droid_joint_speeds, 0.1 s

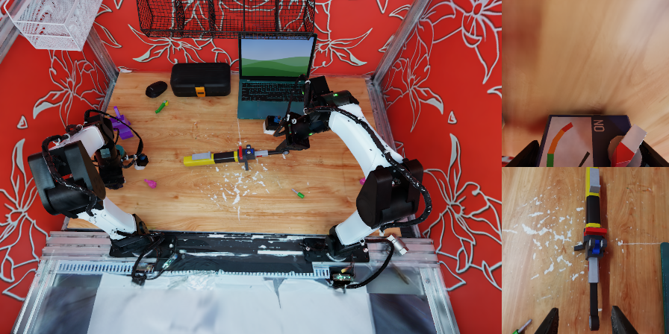R joints 18 91 80 -62 -35 -76, 289 -114 182, 4 62 -79, 99 10 13, 43. L joints 23 94 54 -50 -16 91, 227 445 31, -10 25 -96, -93 -37 0, 81. Camera -154 -33 869, 46 0 -89, 2 -100 1

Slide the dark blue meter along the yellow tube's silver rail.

[0.00, 0.00, 0.00, 0.00, 0.00, 0.00, 0.55, 0.00, 0.00, 0.00, 0.00, 0.00, 0.00, 0.18]
